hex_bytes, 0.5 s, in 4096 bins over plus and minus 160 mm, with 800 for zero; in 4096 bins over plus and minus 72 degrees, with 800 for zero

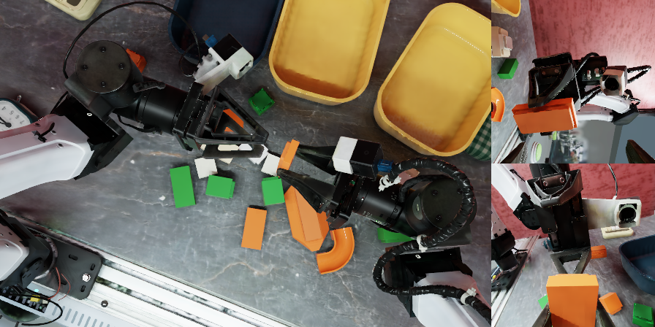R 72 573 87, -91 7 41, 41 17 89, 30. L 21 539 107, 93 0 -36, 0 -100 1, 81. Camera 743, 2 99 15, 100 -2 0

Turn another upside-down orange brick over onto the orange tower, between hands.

7F18058077F67F581CFFF8087FA7F280080080024A
